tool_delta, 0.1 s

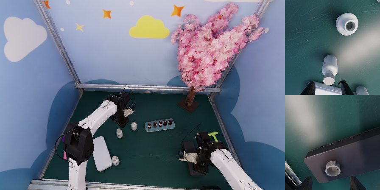R 297 798 209, 0 100 -1, 33 1 94, 53. L -135 743 437, -1 100 7, 76 5 -65, 39. Camera 860, 0 73 68, 100 0 0

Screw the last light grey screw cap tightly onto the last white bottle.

R500500500500500500501 L536515506498506486501
